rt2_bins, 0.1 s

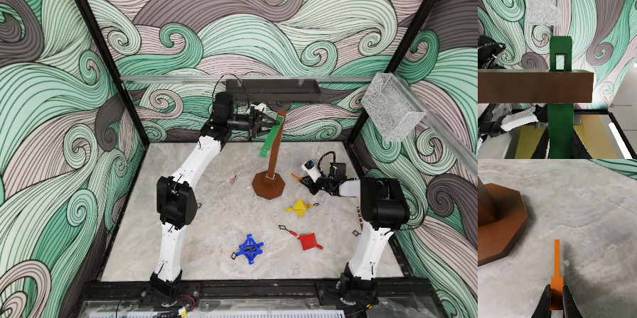R 463 -240 26, 59 56 -58, 70 -72 1, 11. L 420 -55 403, -15 -99 0, 2 0 100, 20. Camera -135 75 876, 65 -1 -76, -1 -100 1

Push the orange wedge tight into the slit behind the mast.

0 127 129 141 121 116 131 255 128 128 128 128 128 128 255
